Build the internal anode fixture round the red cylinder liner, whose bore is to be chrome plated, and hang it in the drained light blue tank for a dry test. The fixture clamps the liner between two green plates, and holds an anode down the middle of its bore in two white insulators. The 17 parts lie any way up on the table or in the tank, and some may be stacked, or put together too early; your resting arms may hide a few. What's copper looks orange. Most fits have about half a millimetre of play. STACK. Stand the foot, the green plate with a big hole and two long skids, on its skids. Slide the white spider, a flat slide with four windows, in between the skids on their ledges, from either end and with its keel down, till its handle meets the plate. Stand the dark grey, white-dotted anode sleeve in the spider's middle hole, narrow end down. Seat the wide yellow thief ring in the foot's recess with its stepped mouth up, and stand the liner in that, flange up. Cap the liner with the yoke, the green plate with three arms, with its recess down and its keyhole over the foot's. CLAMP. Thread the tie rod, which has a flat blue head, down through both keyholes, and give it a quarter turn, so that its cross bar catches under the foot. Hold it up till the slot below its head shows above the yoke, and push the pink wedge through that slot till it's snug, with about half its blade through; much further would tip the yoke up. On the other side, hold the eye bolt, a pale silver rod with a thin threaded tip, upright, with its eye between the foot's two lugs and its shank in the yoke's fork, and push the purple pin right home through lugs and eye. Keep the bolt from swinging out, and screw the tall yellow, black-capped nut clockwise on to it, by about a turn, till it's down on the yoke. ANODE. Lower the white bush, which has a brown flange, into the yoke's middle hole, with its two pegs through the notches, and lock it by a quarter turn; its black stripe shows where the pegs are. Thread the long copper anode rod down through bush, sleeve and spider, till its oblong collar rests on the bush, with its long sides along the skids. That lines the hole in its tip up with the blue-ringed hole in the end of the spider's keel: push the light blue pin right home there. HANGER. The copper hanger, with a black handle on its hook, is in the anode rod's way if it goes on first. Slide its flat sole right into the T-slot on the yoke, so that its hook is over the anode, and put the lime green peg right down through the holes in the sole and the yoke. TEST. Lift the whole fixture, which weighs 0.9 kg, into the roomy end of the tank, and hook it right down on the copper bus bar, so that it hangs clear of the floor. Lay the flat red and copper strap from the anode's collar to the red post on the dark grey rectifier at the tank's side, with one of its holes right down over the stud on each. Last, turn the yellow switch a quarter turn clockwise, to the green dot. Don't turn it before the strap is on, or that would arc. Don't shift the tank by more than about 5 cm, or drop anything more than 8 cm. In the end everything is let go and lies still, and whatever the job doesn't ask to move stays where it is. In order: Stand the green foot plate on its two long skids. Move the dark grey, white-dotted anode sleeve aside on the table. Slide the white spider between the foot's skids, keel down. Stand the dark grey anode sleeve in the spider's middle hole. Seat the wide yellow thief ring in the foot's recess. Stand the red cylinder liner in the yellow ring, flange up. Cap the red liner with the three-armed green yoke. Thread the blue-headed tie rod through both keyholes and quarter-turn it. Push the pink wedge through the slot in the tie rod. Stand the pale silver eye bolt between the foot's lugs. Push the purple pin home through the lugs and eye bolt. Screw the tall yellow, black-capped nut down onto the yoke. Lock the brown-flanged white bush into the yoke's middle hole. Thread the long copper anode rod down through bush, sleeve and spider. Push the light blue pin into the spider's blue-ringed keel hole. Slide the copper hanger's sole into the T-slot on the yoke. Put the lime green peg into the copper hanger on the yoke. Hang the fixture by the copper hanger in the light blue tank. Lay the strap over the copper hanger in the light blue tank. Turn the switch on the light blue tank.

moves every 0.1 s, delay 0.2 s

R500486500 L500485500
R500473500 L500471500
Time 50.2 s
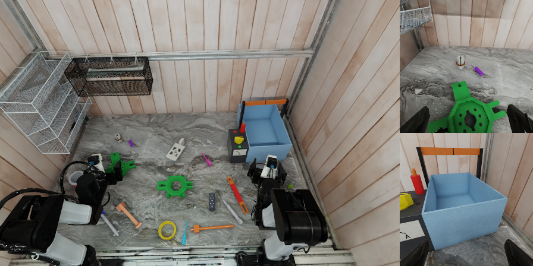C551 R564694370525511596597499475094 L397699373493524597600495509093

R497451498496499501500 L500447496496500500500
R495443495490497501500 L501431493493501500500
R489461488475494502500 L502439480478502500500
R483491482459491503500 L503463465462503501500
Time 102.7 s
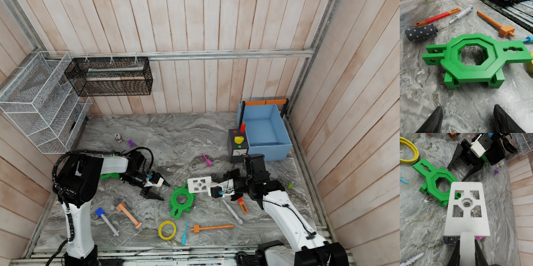C551 R509689344424556533487437577014 L459722348585547475469505405061

L513497487492500497500
L510495488492500497500
L507494490493500497500
L505494491493500498500
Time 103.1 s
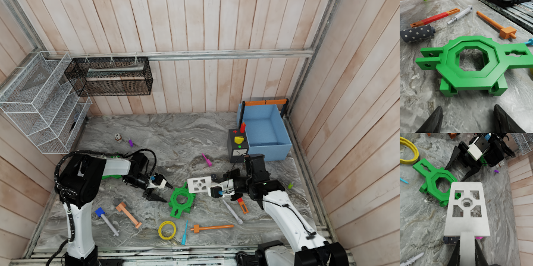C551 R509689344424556533487437577014 L462723346585546475469504405061

L504494490493500498500
L504494489493500498500
L503494489493500498500
L503494491494501498500
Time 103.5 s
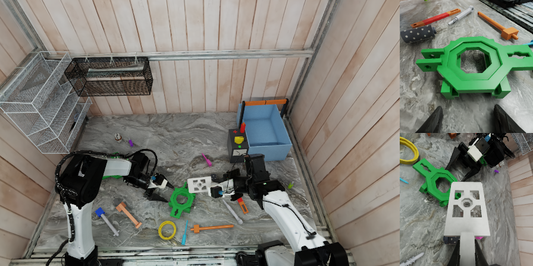C551 R509689344424556533487437577014 L463723347585546475470504405061

L502494495496500498500
L501495497
L501497499
L500498499
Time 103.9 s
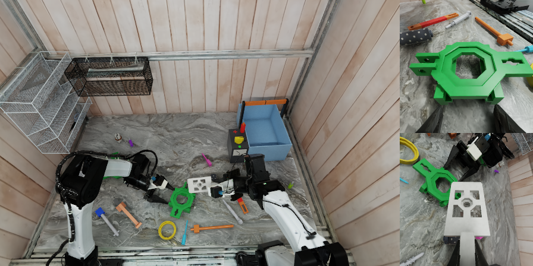C551 R509689344424556533487437577014 L463722344586543473470500405061

hold
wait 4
L500498501
L500499501
R506509493494503503490
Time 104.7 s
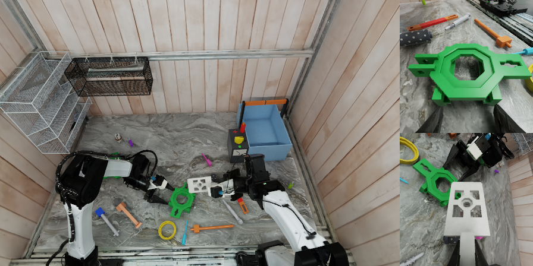C551 R509689344424556533487437577014 L463722344586543472470499405061

R512517486488507506490
R513527481482509509490
R510533479479510510490
R505530482481509510490
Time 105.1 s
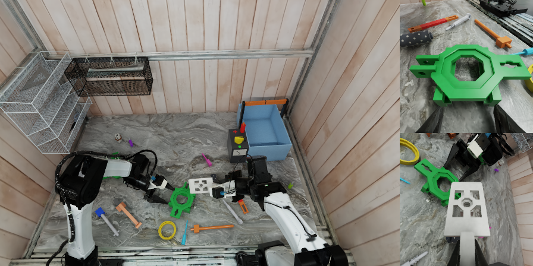C551 R511690342424556534491440580014 L464722344586543472470499405061

R503525486483509509490
R503520489486508509490
R503519490487508509490
R503519490487507508490
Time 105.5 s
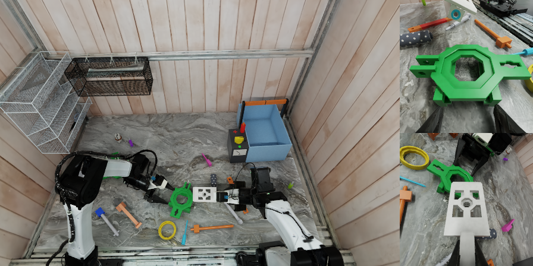C551 R513700337423556530503456590014 L464722344586543472470499405061

R503520490487507508490
R503519490488506507490
R503520490488506507490
R502518490488506507490
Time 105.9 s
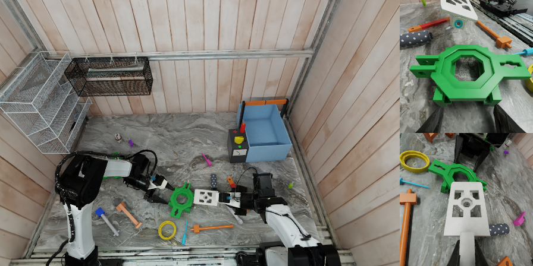C551 R515705335422555530512465593014 L464722344586543472470499405061

R502517490488505507490
R502516490489505507490
R501517490489505506490
R501517489490504506490
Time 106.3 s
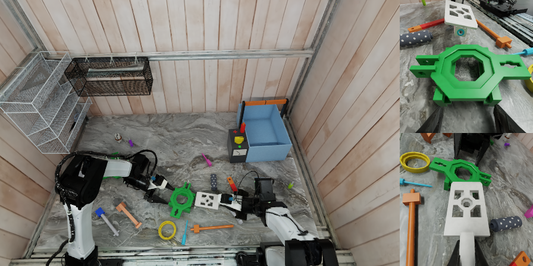C551 R516709333421554530518475595014 L464722344586543472470499405061

R501516489490504506490
R501514490490504506490
R501513490491504506490
R500512491491504505490
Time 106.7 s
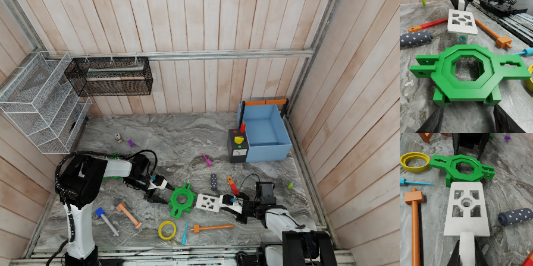C551 R517713331420553529523482596014 L464722344586543472470499405061

R500512491491504505490
R499511491492503505490
R499511491492503505490
R499510491492503505490
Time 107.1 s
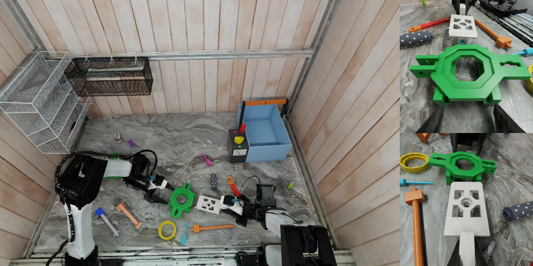C551 R517716330420552529527488596014 L464722344586543472470499405061

R499509491493503504490
R498508492493502504490
R497508492493502504490
R496508492494501504490
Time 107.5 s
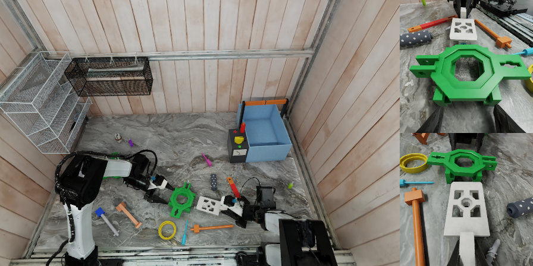C551 R517718329419552529529492595014 L464722344586543472470499405061

R495507492494501503490
R494506492495501503490
R493505493495500502490
R494506493495500502490
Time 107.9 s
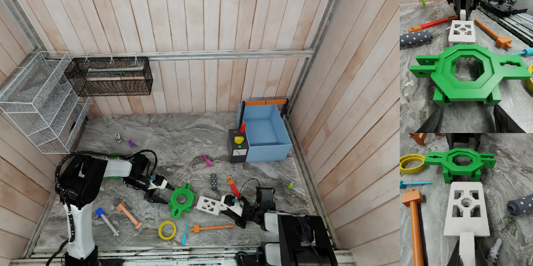C551 R517719330419551530531495595014 L464722344586543472470499405061

R495506494495501501490
R497506494496501501490
R498507493496501500490
R499508493496501500490
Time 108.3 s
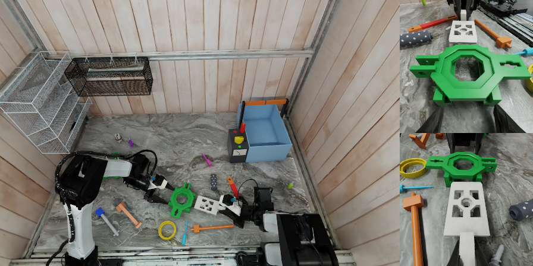C551 R515718330418550529531496595014 L464722344586543472470499405061

R500508493495501500490
R500508493495501499490
R500508492495501499490
R500507493496500499490
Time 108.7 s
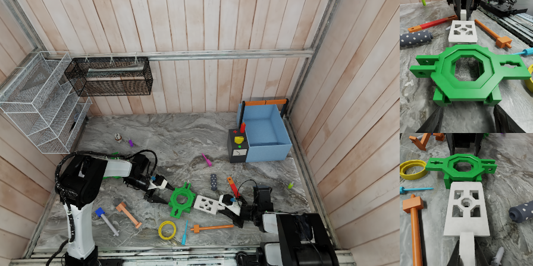C551 R514718330418549529531496595014 L464722344586543472470499405061

R501506495
R501504499
R501502500
hold
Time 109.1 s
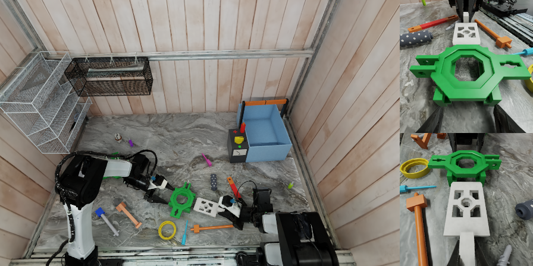C551 R514720328418550528531499595014 L464722344586543472470499405061

hold
hold
R497500500 L501500500
R495500500501501500490 L502500499
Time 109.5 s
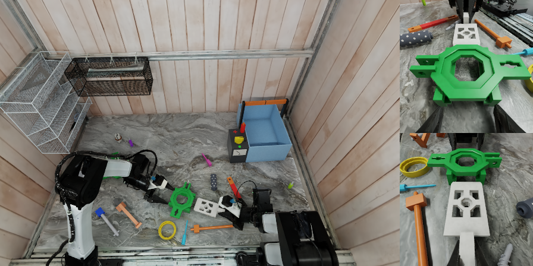C551 R514720328418551527532500595014 L464722344586543472470499405061

R493499502
R493499504
R495498506 L501499501
R497498505 L501499501
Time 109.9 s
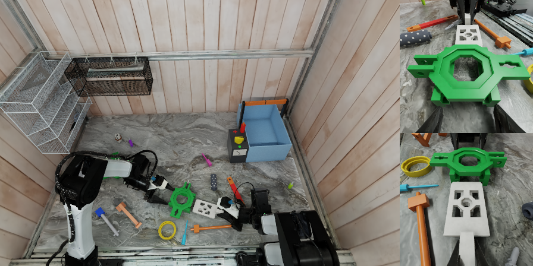C551 R513721327418551526531500595014 L464722343586543472470499405061

R498498504 L501499501
R498498504
R498498504
R498499503
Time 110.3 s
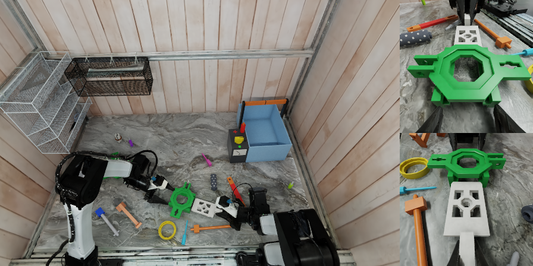C551 R512721328419551527532500595014 L464722343586543472470499405061

R497498503
R497498503
R498498503
R498498503
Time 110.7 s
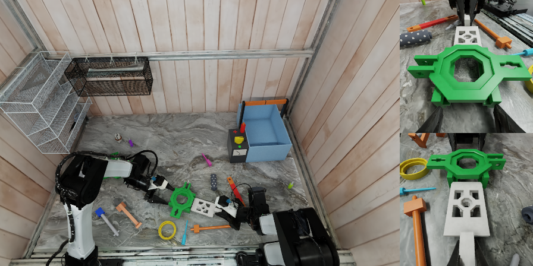C551 R511721328419551527532500595014 L464722343586543472470499405061

R498498503
R497498503
R497499503
R496499503
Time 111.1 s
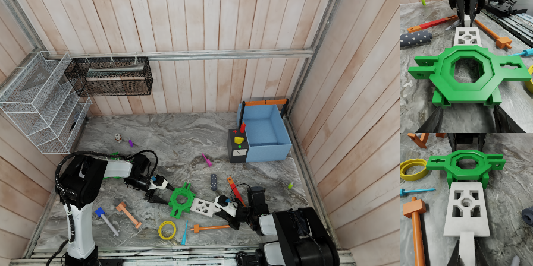C551 R511721328419551527532500595014 L464722344586543472470499405061

R494498504
R493498504
R493499504
R492499504
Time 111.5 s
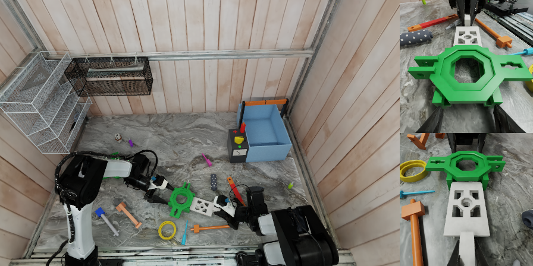C551 R510720329419551528532499595014 L464722344586543473470499405061

R491500504
R491500505
R493500506
R493499506
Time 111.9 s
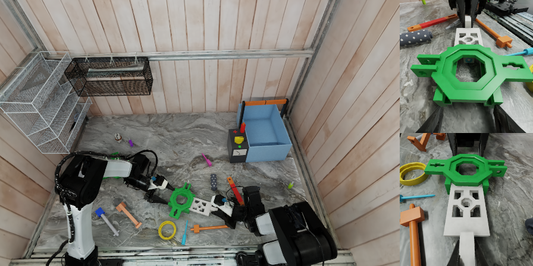C551 R507720329418550528531499595014 L464722344586543473470499405061

R493499507
R492499507
R491500507
R491500507
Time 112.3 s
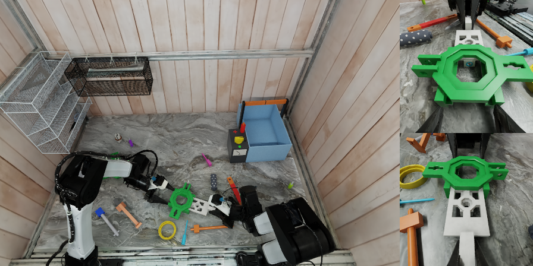C551 R505720330418550527531499595014 L464722344586543473470499405061

R491499508
R493499507
R493500507
R493500508
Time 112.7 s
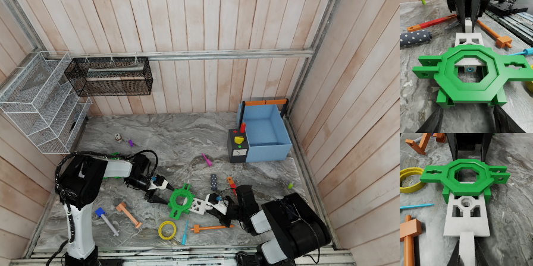C551 R502720330418550527531499595014 L464722344586543472470499405061

R492500508
R494500508
R494500508
R493499508
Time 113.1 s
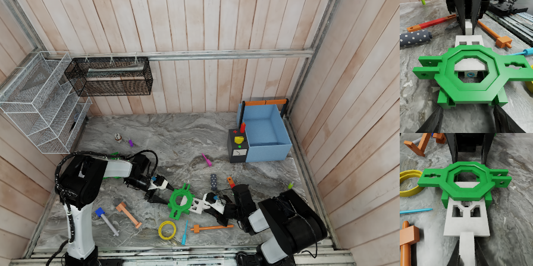C551 R500720331418550527530499595014 L464722344586543472470499405061

R491499508
R493500508
R493500508
R492500508
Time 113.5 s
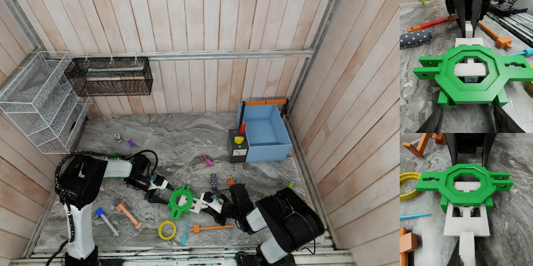C551 R497720332418551527530499595014 L464722344586543472470499405061

R491499509
R493499508
R493500508
R493500508
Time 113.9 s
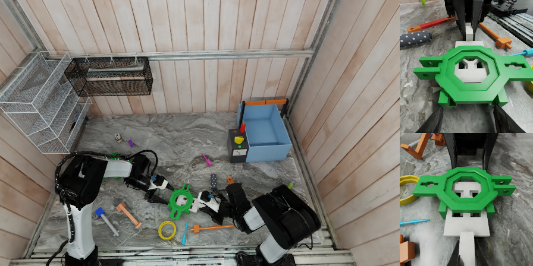C551 R495720333418551527530499595014 L464721344586543472470499405061

R491500509
R493499508
R493500508
R493500508
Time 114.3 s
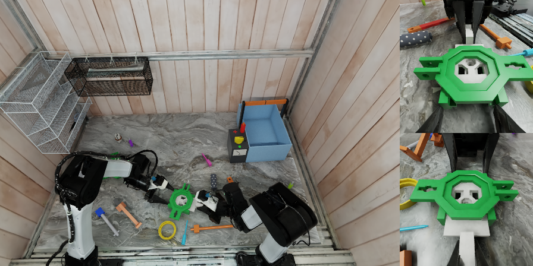C551 R492720333418551526530499595014 L464721344586543472470499405061

R491500509
R493500509
R493500509
R493500509
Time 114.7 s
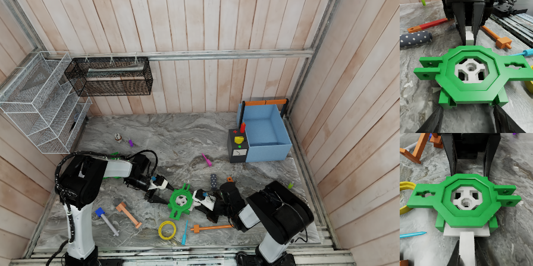C551 R490720334418551526530499595014 L464721344586543472470499405061

R494500508
R497500507
R498500507
R498500507
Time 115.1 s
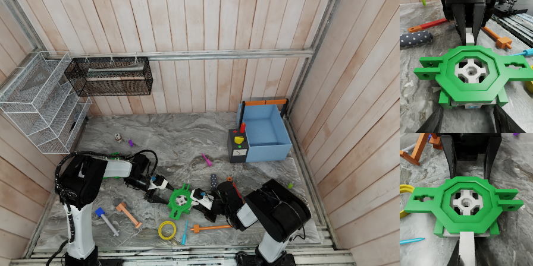C551 R488720335418551526530499595014 L464721344586543473470499405061

R498500507
R498500507
R499500506
R499500506
R499500506
R499500506500502500540
R499500506500502500540
R499499506501502500529
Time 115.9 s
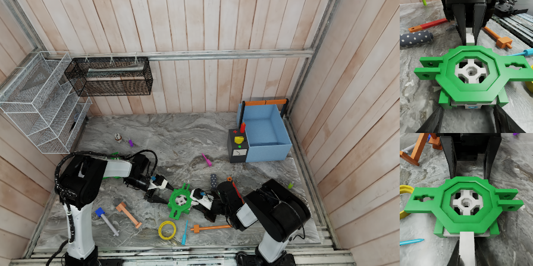C551 R488720335418551527530499595019 L464721344586543473470499405061

R499497504
R499497502
R499497501
R499496501
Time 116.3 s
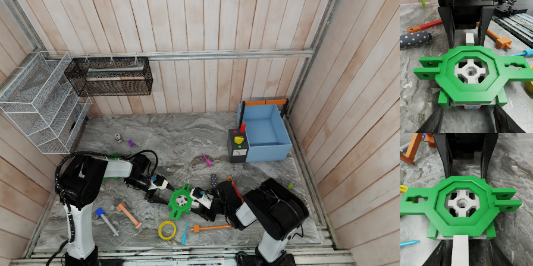C551 R488721336419552528532500595052 L464721343586543472470499405061

R499496501
R499497501
R499497501
R499497501
R502495500 L497500501
R506493498 L494500502
R509491496 L493500502
R512492492500498500500 L491499504
R514498490498498499500 L491498505
R515504487496497498500 L491496505
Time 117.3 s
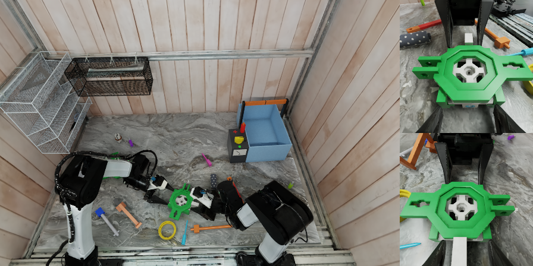C551 R488717337418549530533497594052 L463721343586543472469499405061

R515506484495496498500 L494492503
R514504484495496498500 L495488502
R513502485495497498500 L497489502
R512501485495497498500 L497490503
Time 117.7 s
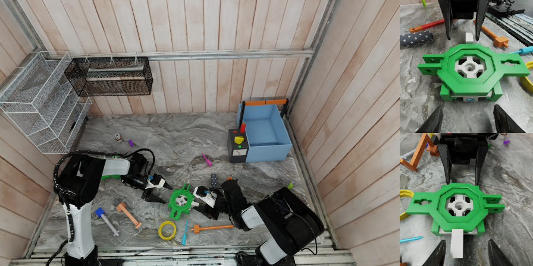C551 R492715336418548531533496594052 L461720344586542472469499405061

R511502486495497498500 L498491504
R511503487494497498500 L498492505
R509503487494497498500 L498492505503499500500
R507501488494497498500 L498492506503499500500
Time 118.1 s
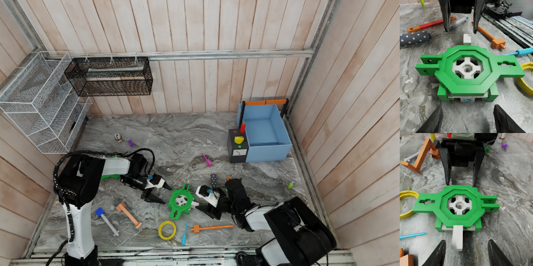C551 R494712336418547531533495594052 L461720343586542471469497405061

R505497490495497498500 L499493505503499500500
R505495493495498498500 L500494504
R504492495495498498500 L500496502
R504492496495499498500
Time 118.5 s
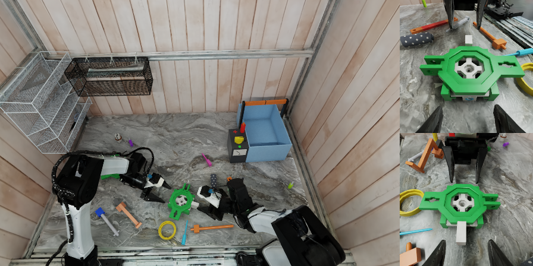C551 R495710334418549530532496595052 L461718344586542472470499405061

R504492497493499498500
R504493497492500498500
R504492500490501497500
R504491501488502497500
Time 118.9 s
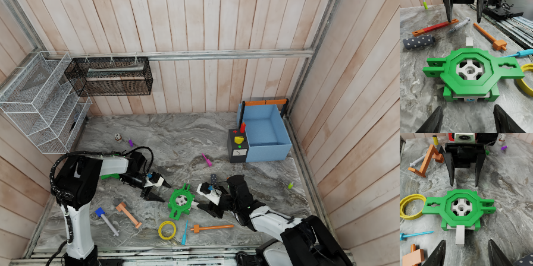C551 R495705335418549530532497595052 L461717344586542472470500405061

R505492505484505495500
R507493508480508494500
R509497513474511492500
R511502517469514490500
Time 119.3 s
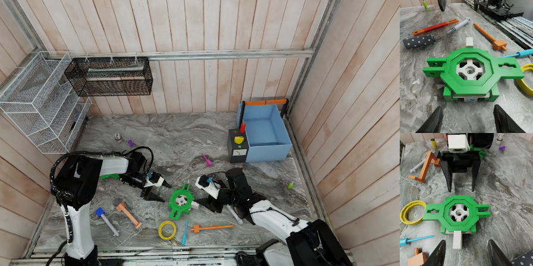C551 R494700338420552528534502594052 L461717344586542472470499405061

R514509519462518487500
R517512519458521484500
R521513517456524482500
R524514514454525481500
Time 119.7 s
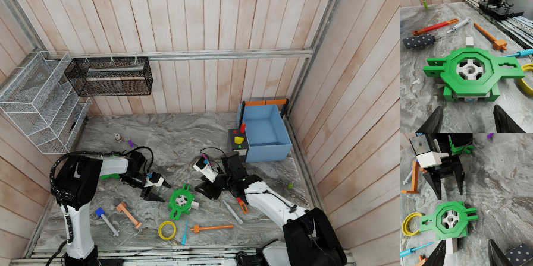C551 R494695348427564525547519586052 L461718345586543472470500405061

R528515508453526479500
R531515503452527478500
R533514495454526477500
R534513489456525477500
